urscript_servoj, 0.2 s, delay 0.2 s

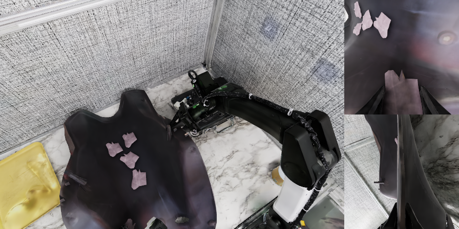R joints 2 111 84 -43 -61 47, 414 -148 179, 16 87 -47, -47 -35 -81, 11. L joints -57 67 41 -35 -25 28, 208 112 122, 59 -13 -80, -80 -23 -55, 50. Camera 152 -2 752, 46 -27 -85, -51 -86 -1
servoj([0.0334, 1.9349, 1.4746, -0.7450, -1.0590, 0.8259]) # right
rq_move(225) # right
servoj([-0.9937, 1.1766, 0.7225, -0.6077, -0.4411, 0.4906]) # left
rq_move(114) # left

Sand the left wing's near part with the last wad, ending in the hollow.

rq_move(252) # right
servoj([-1.0314, 1.4705, 0.8668, -0.6765, -0.4866, 0.1627]) # left
rq_move(224) # left
